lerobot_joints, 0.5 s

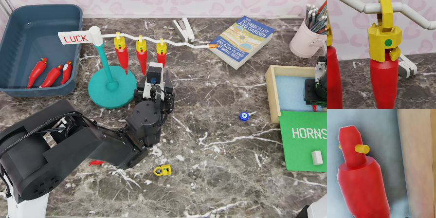R joints -18 116 80 -46 12 -6, 379 -457 24, 8 -22 -97, -22 -95 20, 31. L joints -49 118 46 72 -42 1, 404 21 134, 99 -11 -2, -11 -99 -1, 41. Camera -2 3 716, 46 1 -89, 1 -100 0
{"right_j1.pos": -18.1, "right_j2.pos": 115.5, "right_j3.pos": 80.1, "right_j4.pos": -45.7, "right_j5.pos": 11.8, "right_j6.pos": -5.6, "right_grip.pos": 34, "left_j1.pos": -48.9, "left_j2.pos": 118.2, "left_j3.pos": 46.3, "left_j4.pos": 72.0, "left_j5.pos": -41.9, "left_j6.pos": 1.2, "left_grip.pos": 46}

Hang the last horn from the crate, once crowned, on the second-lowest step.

{"right_j1.pos": -18.3, "right_j2.pos": 116.3, "right_j3.pos": 80.1, "right_j4.pos": -45.5, "right_j5.pos": 11.6, "right_j6.pos": -5.7, "right_grip.pos": 34, "left_j1.pos": -49.5, "left_j2.pos": 115.9, "left_j3.pos": 44.8, "left_j4.pos": 72.2, "left_j5.pos": -42.6, "left_j6.pos": 0.9, "left_grip.pos": 47}
